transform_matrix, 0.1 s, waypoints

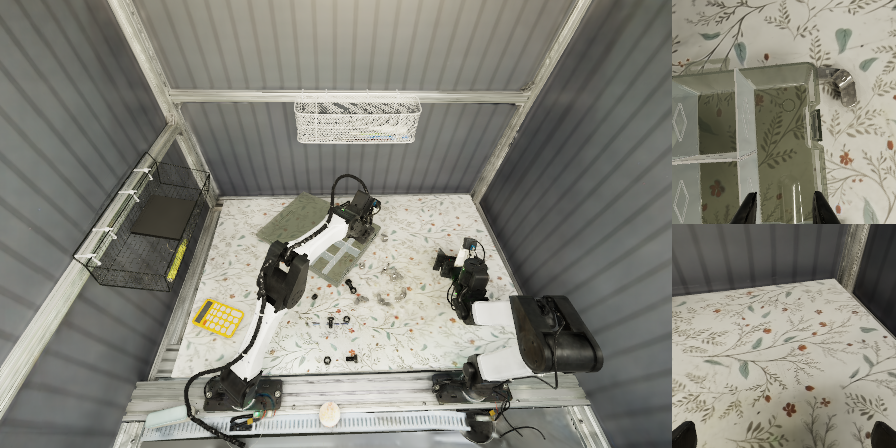R 368 -343 118, 93 -20 -29, -22 -98 -1, 94. L 478 -48 102, 45 -31 -84, -66 -75 -8, 31. Camera -118 68 880, 63 -2 -77, -3 -100 0
right matrix: 0.285 -0.216 0.934 0.368 -0.073 -0.976 -0.203 -0.343 0.956 -0.010 -0.294 0.118; gripper: 0.094
left matrix: 0.602 -0.657 0.454 0.478 -0.587 -0.749 -0.307 -0.048 0.542 -0.081 -0.836 0.102; gripper: 0.031

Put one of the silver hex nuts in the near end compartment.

right matrix: 0.284 -0.216 0.934 0.368 -0.073 -0.976 -0.203 -0.343 0.956 -0.010 -0.293 0.118
left matrix: 0.611 -0.688 0.393 0.424 -0.622 -0.724 -0.300 -0.072 0.490 -0.061 -0.869 0.110; gripper: 0.034
